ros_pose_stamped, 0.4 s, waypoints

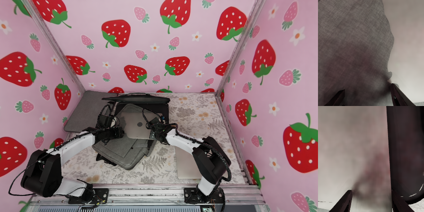R 325 -61 72, 47 19 -86, -12 -95 -27, 60. L 334 190 72, 45 -22 -87, 5 -96 27, 62. Camera -92 -88 879, 63 1 -78, 0 -100 -2
right_pose: {position: {x: 0.3250, y: -0.0611, z: 0.0718}, orientation: {x: -0.960, y: 0.092, z: -0.235, w: 0.120}}
right_gripper: {position: 0.0605}
left_pose: {position: {x: 0.3337, y: 0.1902, z: 0.0722}, orientation: {x: 0.964, y: 0.056, z: 0.226, w: 0.126}}
left_gripper: {position: 0.0622}

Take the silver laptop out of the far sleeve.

right_pose: {position: {x: 0.3106, y: -0.0402, z: 0.0939}, orientation: {x: -0.946, y: 0.092, z: -0.259, w: 0.172}}
right_gripper: {position: 0.0602}
left_pose: {position: {x: 0.3215, y: 0.1624, z: 0.0928}, orientation: {x: 0.948, y: 0.029, z: 0.250, w: 0.193}}
left_gripper: {position: 0.0618}
